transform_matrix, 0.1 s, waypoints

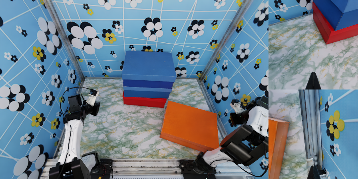R 220 -544 165, 21 -18 -96, -7 -98 17, 0. L 316 304 209, 73 -35 -59, -42 -91 2, 0. Camera -118 73 885, 63 0 -77, 1 -100 0
right matrix: 0.976 -0.066 0.207 0.220 -0.028 -0.983 -0.179 -0.544 0.215 0.169 -0.962 0.165; gripper: 0.000
left matrix: 0.537 -0.418 0.733 0.316 -0.233 -0.908 -0.347 0.304 0.811 0.016 -0.585 0.209; gripper: 0.000

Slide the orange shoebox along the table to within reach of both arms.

right matrix: 0.959 -0.087 0.269 0.198 -0.081 -0.996 -0.033 -0.520 0.271 0.010 -0.963 0.157; gripper: 0.001
left matrix: 0.555 -0.494 0.670 0.316 -0.228 -0.864 -0.448 0.249 0.800 0.096 -0.592 0.191
